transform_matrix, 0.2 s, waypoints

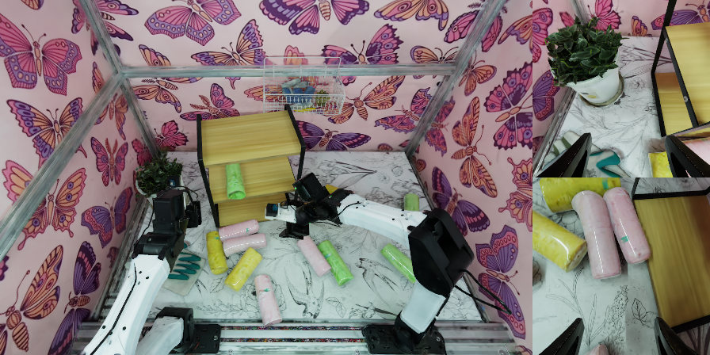R 301 23 117, 15 59 -80, 99 -3 17, 65. L 310 327 213, 81 19 -55, 17 -98 -9, 67. Camera -129 66 867, 64 1 -77, 0 -100 -1
right matrix: -0.078 0.986 0.150 0.301 0.809 -0.026 0.587 0.023 0.582 0.167 -0.796 0.117; gripper: 0.065
left matrix: 0.561 0.170 0.811 0.310 0.017 -0.981 0.193 0.327 0.828 -0.095 -0.553 0.213; gripper: 0.067

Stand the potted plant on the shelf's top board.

right matrix: -0.175 0.983 0.064 0.292 0.777 0.098 0.622 0.051 0.605 0.158 -0.780 0.109
left matrix: 0.627 0.049 0.778 0.323 -0.064 -0.991 0.114 0.341 0.777 -0.122 -0.618 0.201; gripper: 0.068
